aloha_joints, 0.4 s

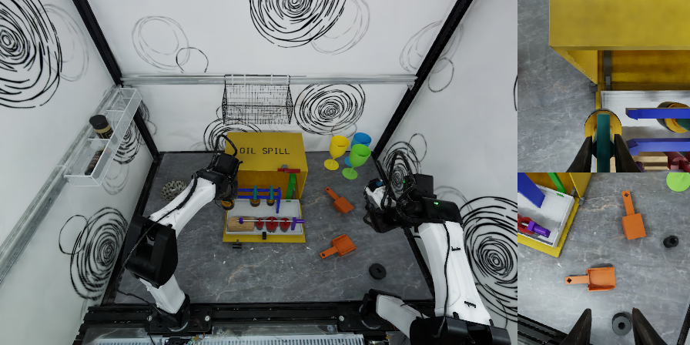R joints -13 64 68 -70 -15 -30, 244 -313 230, 43 17 -89, 35 -94 0, 40. L joints -23 98 79 -45 -10 -20, 395 173 158, 47 0 -89, -2 -100 0, 20. Camera -119 63 901, 64 -2 -77, -1 -100 1
[-0.394, 1.710, 1.385, -0.790, -0.180, -0.347, 0.22, -0.233, 1.112, 1.184, -1.226, -0.259, -0.521, 0.44]

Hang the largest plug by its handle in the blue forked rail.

[-0.398, 1.722, 1.419, -0.773, -0.194, -0.345, 0.08, -0.233, 1.112, 1.184, -1.226, -0.259, -0.521, 0.44]
